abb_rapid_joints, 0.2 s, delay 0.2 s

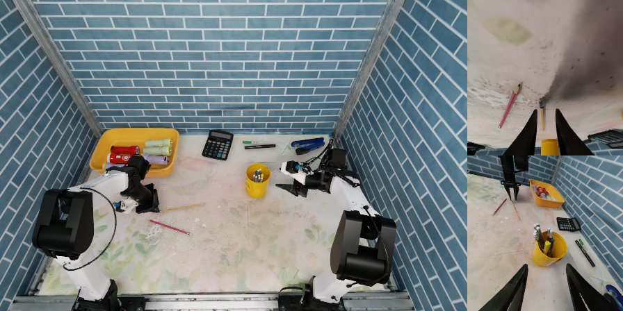R joints -13 91 63 -34 -62 -79, 365 -235 177, 41 81 -43, 91 -29 30, 57. L joints -7 105 66 -45 13 -109, 336 224 28, 8 -23 -97, 98 19 4, 27. Camera -124 -62 888, 64 -1 -77, -1 -100 0
T_ROB_R: MoveAbsJ [-13.0,91.2,63.0,-34.2,-61.5,-79.4], vmax, fine, tool0;
T_ROB_R: g_MoveTo 56.5;
T_ROB_L: MoveAbsJ [-6.7,104.8,66.2,-44.5,13.0,-108.7], vmax, fine, tool0;
T_ROB_L: g_MoveTo 27.1;

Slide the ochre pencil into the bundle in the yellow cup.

T_ROB_R: g_MoveTo 56.7;
T_ROB_L: MoveAbsJ [-6.8,106.9,65.3,-43.9,13.1,-108.4], vmax, fine, tool0;
T_ROB_L: g_MoveTo 28.0;
